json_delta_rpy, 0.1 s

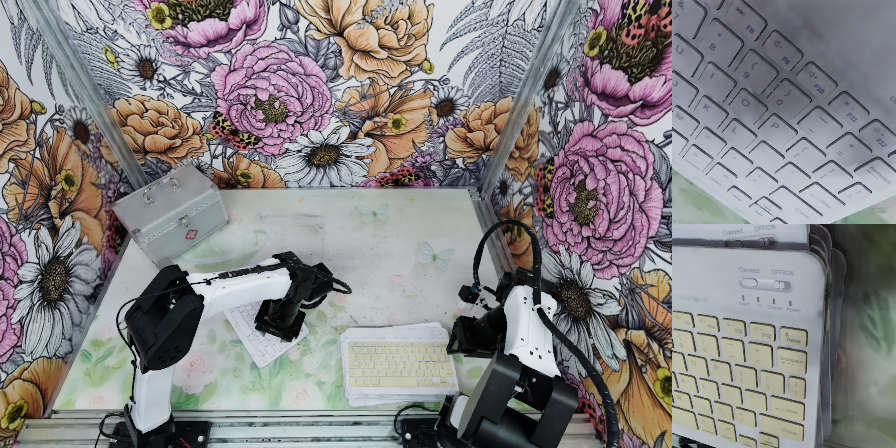R 147 -333 107, -1 34 -94, -2 -94 -34, 40. L 210 81 52, -7 30 -95, -26 -92 -27, 40. Camera -147 -66 877, 65 0 -76, -1 -100 0

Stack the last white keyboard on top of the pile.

{"left": {"position": {"x": 0.3, "y": 0.0, "z": 0.4}, "rotation": {"roll": -0.2, "pitch": 0.1, "yaw": 0.0}}}
